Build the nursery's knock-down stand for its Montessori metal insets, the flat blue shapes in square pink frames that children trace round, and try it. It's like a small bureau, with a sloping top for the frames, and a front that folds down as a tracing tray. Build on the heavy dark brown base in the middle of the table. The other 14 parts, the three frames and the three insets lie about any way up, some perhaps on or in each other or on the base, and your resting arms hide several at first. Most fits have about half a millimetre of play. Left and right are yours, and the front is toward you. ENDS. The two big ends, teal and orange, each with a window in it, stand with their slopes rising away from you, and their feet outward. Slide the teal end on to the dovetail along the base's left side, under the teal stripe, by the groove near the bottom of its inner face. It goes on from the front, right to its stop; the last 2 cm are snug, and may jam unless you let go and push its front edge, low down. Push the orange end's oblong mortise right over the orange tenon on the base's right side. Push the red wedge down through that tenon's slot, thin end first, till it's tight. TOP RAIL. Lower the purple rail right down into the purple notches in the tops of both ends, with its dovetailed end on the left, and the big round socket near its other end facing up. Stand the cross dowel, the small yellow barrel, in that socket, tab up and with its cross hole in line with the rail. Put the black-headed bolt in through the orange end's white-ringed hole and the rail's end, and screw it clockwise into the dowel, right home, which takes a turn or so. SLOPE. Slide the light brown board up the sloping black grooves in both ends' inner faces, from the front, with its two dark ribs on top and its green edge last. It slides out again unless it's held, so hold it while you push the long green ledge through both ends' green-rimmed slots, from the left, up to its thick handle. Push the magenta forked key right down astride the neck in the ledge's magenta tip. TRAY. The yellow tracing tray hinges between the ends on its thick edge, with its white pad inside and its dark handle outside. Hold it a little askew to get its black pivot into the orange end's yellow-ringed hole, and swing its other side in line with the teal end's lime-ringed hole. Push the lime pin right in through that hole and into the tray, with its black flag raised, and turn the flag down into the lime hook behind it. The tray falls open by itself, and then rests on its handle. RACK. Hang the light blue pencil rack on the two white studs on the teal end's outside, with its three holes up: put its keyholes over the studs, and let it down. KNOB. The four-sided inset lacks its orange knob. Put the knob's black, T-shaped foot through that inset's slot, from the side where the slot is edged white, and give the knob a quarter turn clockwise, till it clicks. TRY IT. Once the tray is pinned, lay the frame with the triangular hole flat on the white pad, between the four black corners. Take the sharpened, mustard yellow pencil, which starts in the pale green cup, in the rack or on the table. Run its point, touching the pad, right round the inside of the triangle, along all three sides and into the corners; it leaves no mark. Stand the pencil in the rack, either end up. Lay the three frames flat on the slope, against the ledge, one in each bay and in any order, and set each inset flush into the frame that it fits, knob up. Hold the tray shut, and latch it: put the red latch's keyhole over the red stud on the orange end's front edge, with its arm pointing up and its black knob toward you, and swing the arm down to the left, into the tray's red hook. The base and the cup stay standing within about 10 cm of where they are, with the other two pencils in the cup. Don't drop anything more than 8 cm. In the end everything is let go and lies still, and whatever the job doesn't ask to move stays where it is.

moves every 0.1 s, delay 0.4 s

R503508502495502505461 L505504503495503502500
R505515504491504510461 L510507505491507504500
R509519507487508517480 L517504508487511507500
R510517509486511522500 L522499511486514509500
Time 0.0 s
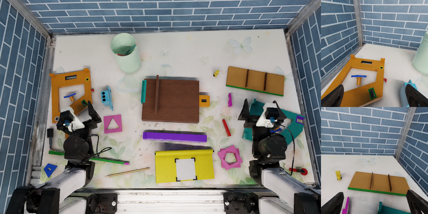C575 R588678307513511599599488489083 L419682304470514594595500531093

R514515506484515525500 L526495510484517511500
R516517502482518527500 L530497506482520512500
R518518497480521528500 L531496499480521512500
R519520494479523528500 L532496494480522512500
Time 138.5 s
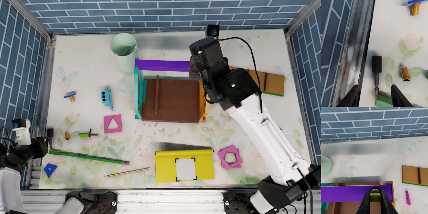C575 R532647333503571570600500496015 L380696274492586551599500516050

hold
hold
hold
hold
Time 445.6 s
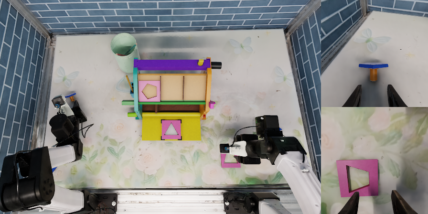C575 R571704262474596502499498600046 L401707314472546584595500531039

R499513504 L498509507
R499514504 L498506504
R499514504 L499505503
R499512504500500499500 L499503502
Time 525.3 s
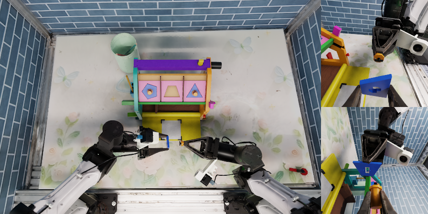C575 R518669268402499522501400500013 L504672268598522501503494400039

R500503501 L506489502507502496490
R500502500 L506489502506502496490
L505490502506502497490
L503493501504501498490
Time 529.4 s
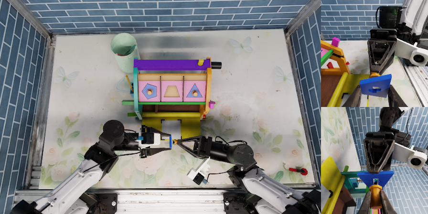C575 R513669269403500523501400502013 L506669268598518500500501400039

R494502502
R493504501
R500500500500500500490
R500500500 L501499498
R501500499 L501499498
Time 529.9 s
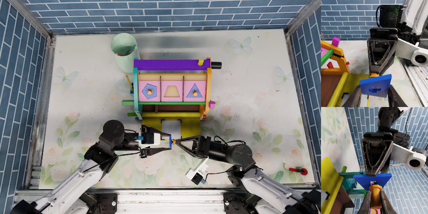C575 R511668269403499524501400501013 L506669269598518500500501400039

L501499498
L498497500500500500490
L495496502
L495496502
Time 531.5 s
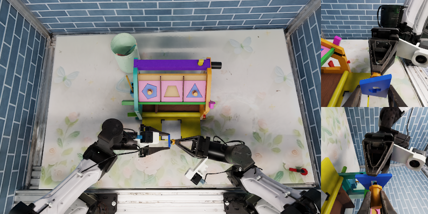C575 R511668269403499523501400501013 L505668269598518500500500400039

hold
R500501502
R499501503
R499500503
R499498502
R499497501
R499497501
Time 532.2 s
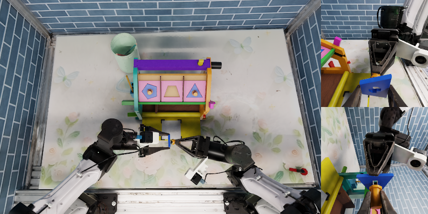C575 R511669269403500523501400502013 L505668269598518500500500400039

R499497501
R499497501
R499498501
hold
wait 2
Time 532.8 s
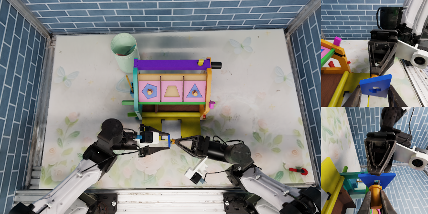C575 R511669269403499523501400502013 L505668269598518500500500400039

hold
R498500499
R497499499
R495499499
R495499500
R494500500
R494500501
R495500501
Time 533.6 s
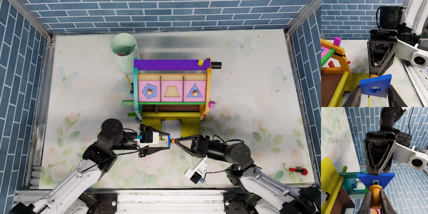C575 R510669269403499523501400502013 L505668269598518500500500400039

R497500501
R498500501
R498500500
R498500500
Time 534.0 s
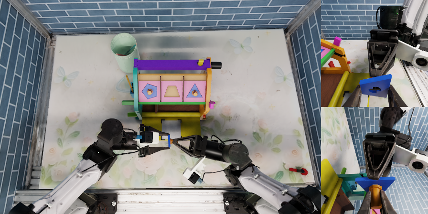C575 R509669269403499523501400502013 L505668269598518500500500400039

R498501500
hold
hold
hold
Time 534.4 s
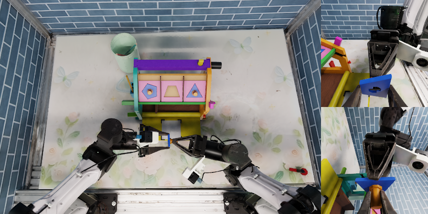C575 R508669269403499523501400502013 L505668269598518501501500400039

hold
R500504499484499499490
R500507497468499498490
R500507497458499498490
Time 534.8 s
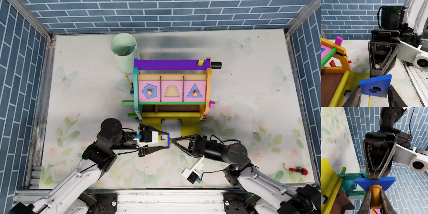C575 R508669270403499524501400502013 L505668270598518501501500400039

R501507497454499498490
R501506497453499499490
R501506497453498499490
R501506496453498499490
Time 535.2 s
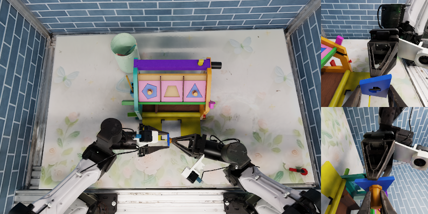C575 R508669270403505524501403525013 L504668270598519501501500400039

R501505495453498499490
R502504494452498499490 L501500498
R502503494452498500490 L501500498
R502503494452498500490 L501500498
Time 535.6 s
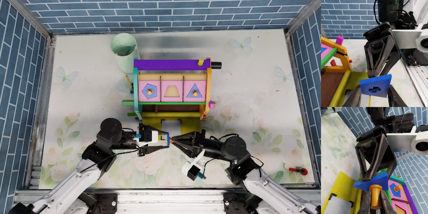C575 R508669270403513521501417556013 L504668270598519502502500400039

R502502493453498500490 L502500498
R502502494453498500490 L501500498
R502502494453498500490 L501500498
R502501495456498500490 L501500498
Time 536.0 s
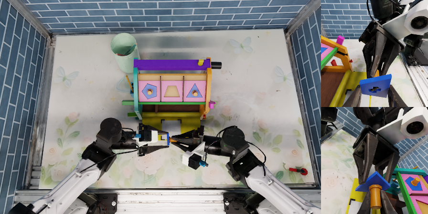C575 R508668269403521512501452588013 L504668270598519502502500400039

R501500497459498500490 L501500498
R501500497471499500490 L501500498
R502500497481499500490 L501500498
R502499497490500500490 L501500498
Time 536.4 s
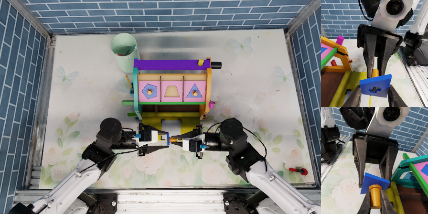C575 R508668269403523504500486599013 L504668270598519502502500400039

R500500500500500500490 L501500498
L501500498
L501500498
L501500498
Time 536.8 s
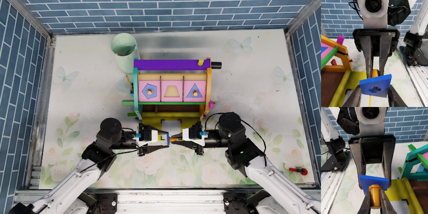C575 R508668268403523499500505600013 L504668270598519502502498400039

L501500498502500500517
L501500498501500500517
L501500498501500500516
L497502502
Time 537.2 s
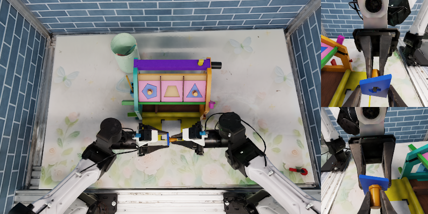C575 R508668268403523499500504600013 L504668270598519502502499400040

R502498501 L496503504498498501500
R501499501 L496503503498498501500
R501499500 L497503503498498501500
L497503502498498501500
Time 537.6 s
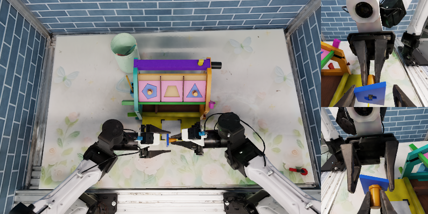C575 R508668268403524498500504600013 L506667269598518500499502400055

L498502502
L498502501
L499502501
hold
hold
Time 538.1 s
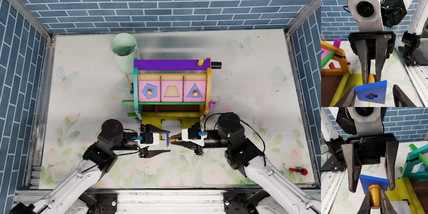C575 R508668268403524499500505600013 L505668269598518500500502400055

hold
hold
hold
hold
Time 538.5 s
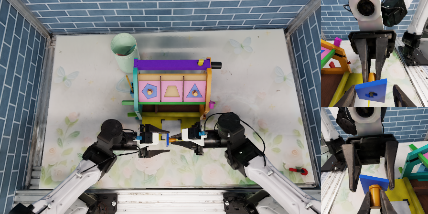C575 R508668268403524499500504600013 L505668269598518500500501400055

R510501497500500499490 L488503498498500501500
R520502496500500497490 L477505495496500502500
R527503502501505492490 L472509500490491508500
R530507507500510486490 L475511503485484513500
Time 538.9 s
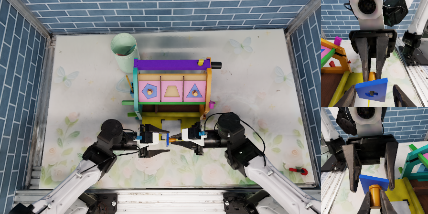C575 R508668268403524499500504600013 L505668269598519501501501400055

R530511504498511481490 L486517499482478519500
R533512502496512478490 L493524498479473523500
R535515499495512473490 L496530498478469525500
R537520495493512469490 L494532500479465524500
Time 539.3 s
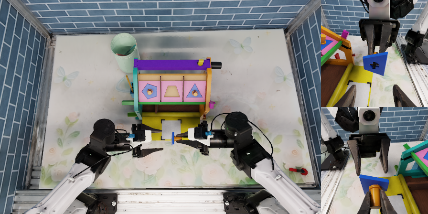C575 R515666270404529506507502600013 L497669270596526511513493401055

R535522499494510462490 L489530506483461522500
R535523502496509456490 L487526509487458519500
R527521511500507452490 L488521512493457515500
R520522517502504449490 L490516514498456511500
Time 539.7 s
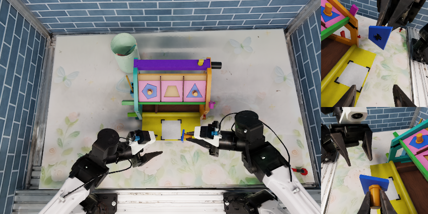C575 R523666271414548517519500598013 L497678266582551526541480411055

R514518523503503451490 L492517516505457507500
R511511528504504453490 L494521517510457504500
R508502529506504458490 L493526513515462501500
R506496529506504462490 L492530509518466499500
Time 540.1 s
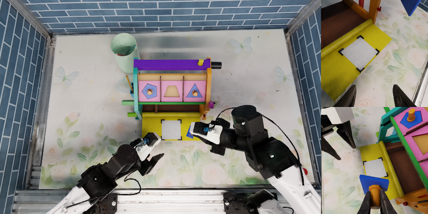C575 R526667277440577523523489597013 L495686264559567545571483432055

R505494527506504465490 L490523507519473497500
R503494526506504467490 L492514506519479495500
R501495523506504469490 L494503506517484494500
R500495521506505471490 L497499504514488494500
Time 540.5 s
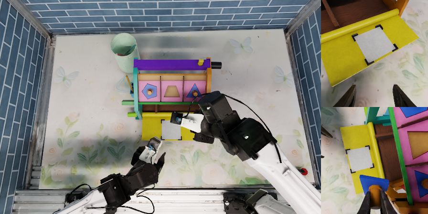C575 R521664288470590531519473595013 L493700262536567565589496455055

R500496519507505472490 L498497503511491495500
R499497518508505473490 L497498502509493496500
R499500515508505474490 L496500501508495498500
R499502514508505475490 L496501500506496499500
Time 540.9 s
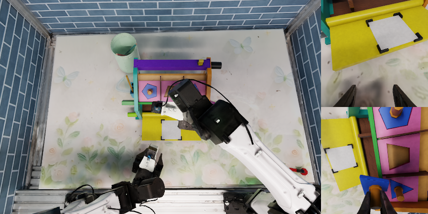C575 R515660297491591540513462591013 L491705262527557577594500467055

R500504511508504478490 L498500500505497500500
R501506510507503481490 L500498501504498500500
R505510508505502485490 L500499501503498500500
R507513509503502488490 L500499501503499500500
